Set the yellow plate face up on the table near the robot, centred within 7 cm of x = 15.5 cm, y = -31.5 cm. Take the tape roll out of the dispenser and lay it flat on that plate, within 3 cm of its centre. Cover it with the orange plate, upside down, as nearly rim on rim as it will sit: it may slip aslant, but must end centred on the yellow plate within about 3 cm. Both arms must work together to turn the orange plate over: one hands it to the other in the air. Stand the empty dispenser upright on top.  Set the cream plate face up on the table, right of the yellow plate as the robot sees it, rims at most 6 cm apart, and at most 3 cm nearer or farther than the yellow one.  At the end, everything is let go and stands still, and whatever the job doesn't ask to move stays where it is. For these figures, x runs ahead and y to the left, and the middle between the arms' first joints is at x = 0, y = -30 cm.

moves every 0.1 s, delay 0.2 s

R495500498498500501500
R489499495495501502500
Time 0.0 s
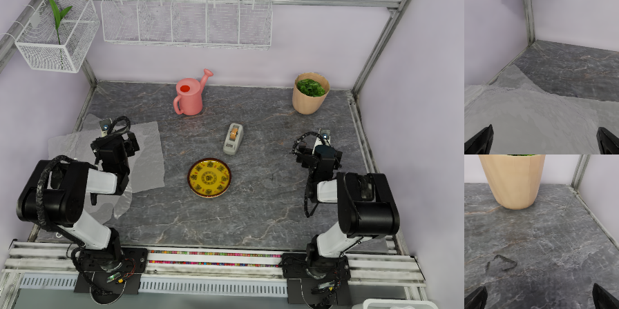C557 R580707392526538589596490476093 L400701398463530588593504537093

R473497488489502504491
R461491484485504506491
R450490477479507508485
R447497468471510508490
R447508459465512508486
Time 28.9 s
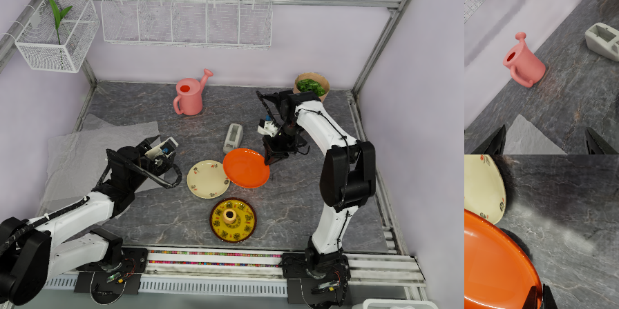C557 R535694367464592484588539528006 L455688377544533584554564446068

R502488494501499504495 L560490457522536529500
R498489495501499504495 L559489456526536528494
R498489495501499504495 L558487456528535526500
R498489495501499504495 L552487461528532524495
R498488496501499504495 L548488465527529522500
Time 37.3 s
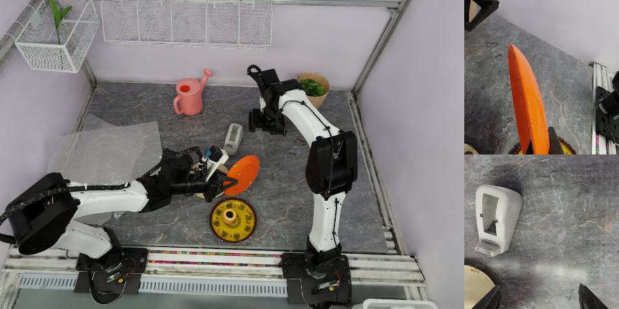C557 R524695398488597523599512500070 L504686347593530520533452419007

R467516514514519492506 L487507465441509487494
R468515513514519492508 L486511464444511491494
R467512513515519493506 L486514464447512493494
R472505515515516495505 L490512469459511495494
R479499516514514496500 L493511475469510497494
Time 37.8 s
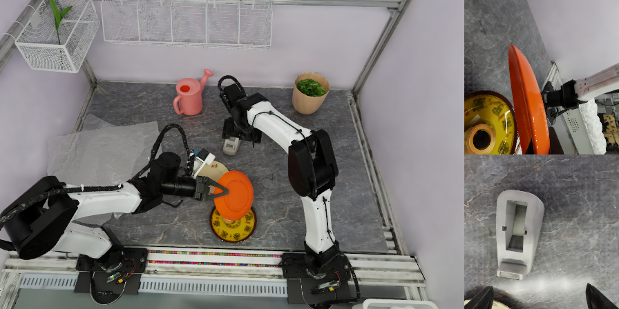C557 R508704398504594533599501485083 L497691338596526496524407473007

R491495515511511498500 L497503482483508497494
R499493515508508498500 L499499489492506497494
R502493512506506499500 L499499492497504497494
R501494510505504499500 L499501494499504498494
R501496508504503499500 L499502495500503498494
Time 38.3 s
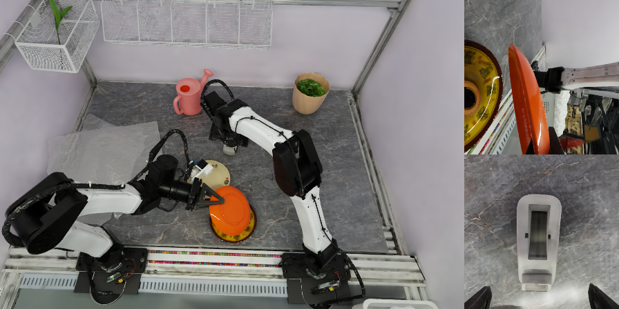C557 R502705400510591540597500476085 L496693333596523484523403498007

R501496508504502498500 L499503495501503499494
R501497507503502499500 L499503496
R500498505 L499501497
R500499502
hold
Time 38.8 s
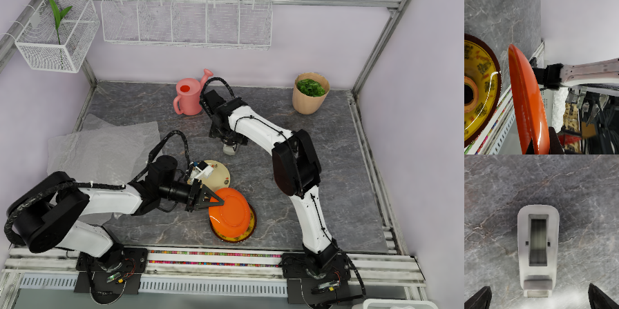C557 R503704401512589543596499474085 L495693332596522482522402499007

hold
hold
hold
L503503505
L505506509
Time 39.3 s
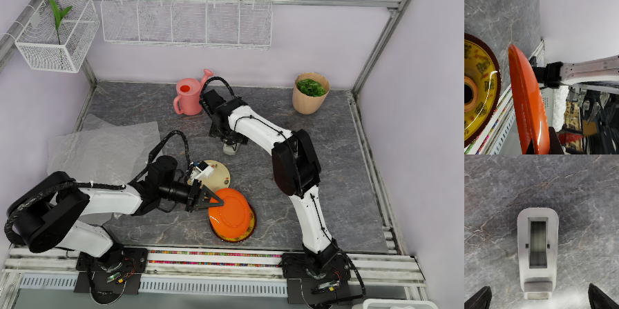C557 R503704402513589543596499473085 L495693332596521481521402497007

L505505509
L505498507
L505494506503500497494
L505497506503500497494
L504502505502500497494
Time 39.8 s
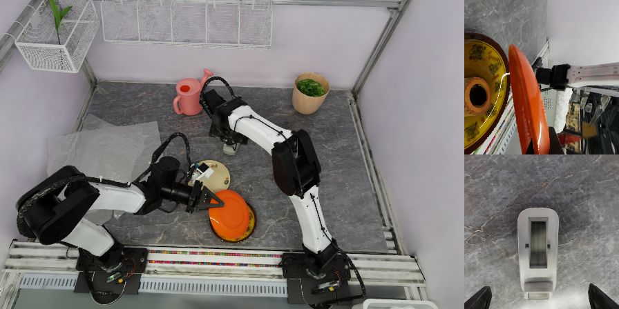C557 R503704402513589543596499473085 L495697333595523482524403499007

L503506504
L502508503
L501510501
L501509500
L501507501
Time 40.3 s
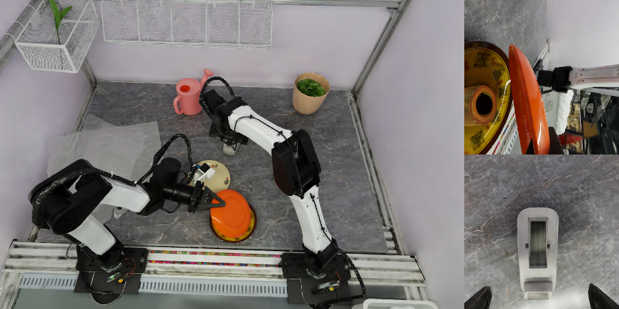C557 R503704402513589543596499473085 L496702334596522482523403499007

L502503501501500499516
L502500501501500499516
L501498501501500499513
hold
hold
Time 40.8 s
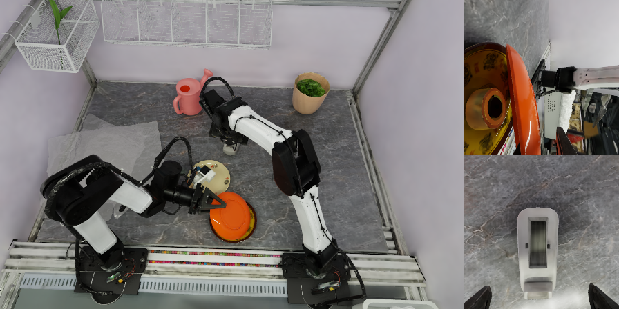C557 R503704402513589543596499473085 L496703334596521482521402497022

hold
L501503500500500505506
L501505500501500510506
L501507500502500517513
L502507502503499522510
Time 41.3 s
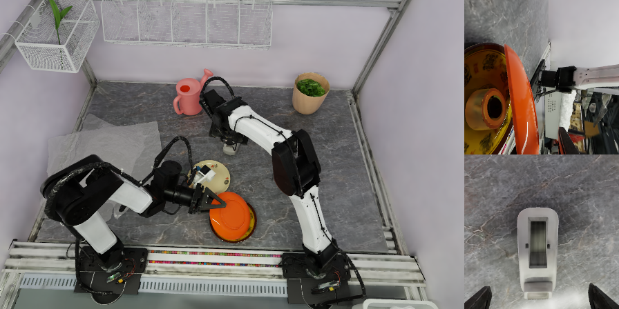C557 R503704402513589543596499473085 L496705334595524481524403497027

L500512500503499526514
L496521498501498530509
L492525496501498532512
L490525496501498533507
L488520497502498532510
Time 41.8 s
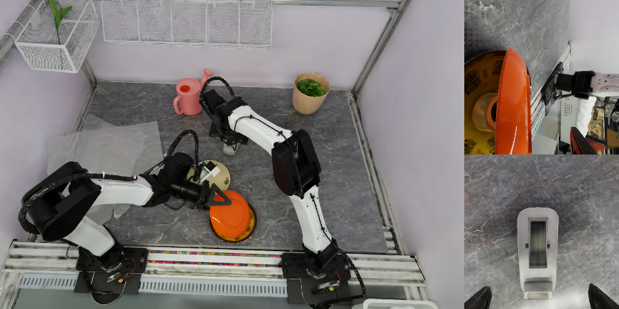C557 R503704402513589543596499473085 L499705335587547483546412490049

L486517498503498532507
L479515499503498532509
L472515499502498532506
L472518499501498528505
L475520496500498524500
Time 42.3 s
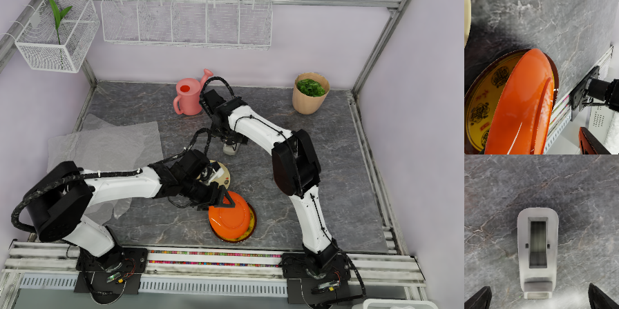C557 R503704402513589543596499473085 L497707336569572488570430485064

L483522494499499518500
L491520494499499512500
L498515497500499508500
L503512497500499506500
L503507499501499504500
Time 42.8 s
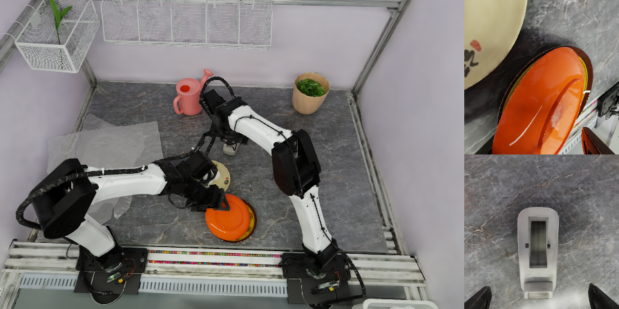C557 R503704402512589543596499473085 L493714335556582488581443485066

L501504500501498503500
L495501502501498503500
L488502502500498503500
L479500502500498503500
L471498502500499503500
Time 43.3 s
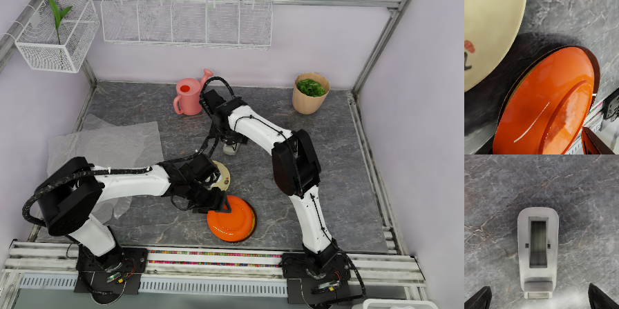C557 R503704402512589543596499473085 L494715335555583489581444484066

L456485502499499501500
L445472501498500499500
L437466499497502498500
L434466493496504498500
L437471486493506499500
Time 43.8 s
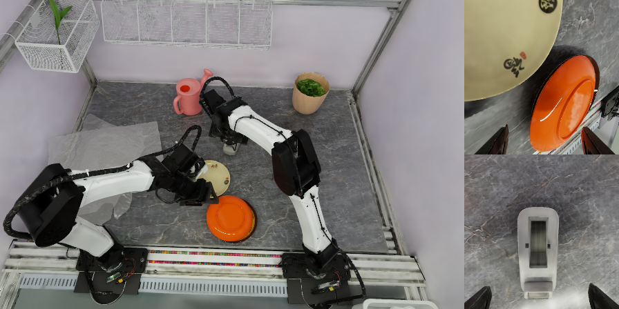C557 R503704402512589543596499473085 L480707343560580495579440486066

L442469484493507498500
L458472483494508497500
L470477480494508497500
L485486477494508499500
L493490479494506500500
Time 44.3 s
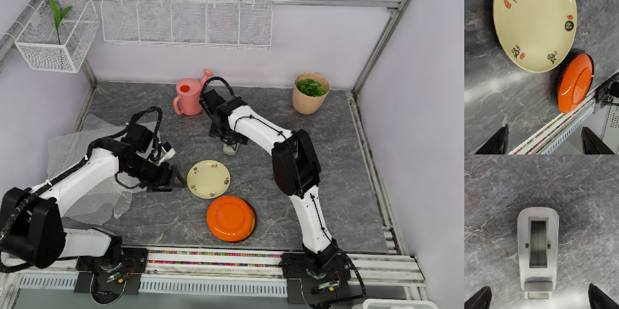C557 R503704402512589543596499473085 L459698347563577494576437487066

L498492483495504500500
L498492486496502500500
L499492489496501500500
L499493490496501500500
L499494491497500500500
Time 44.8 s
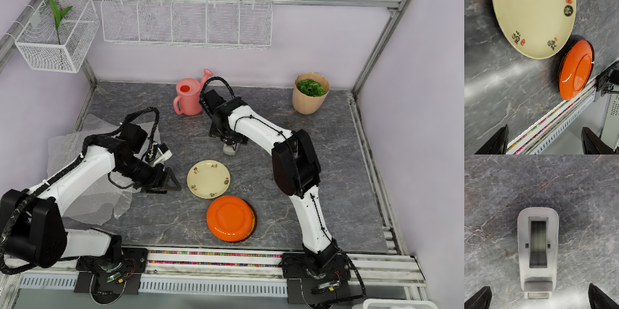C557 R503704402512589543596499473085 L457697344563577490575436485066

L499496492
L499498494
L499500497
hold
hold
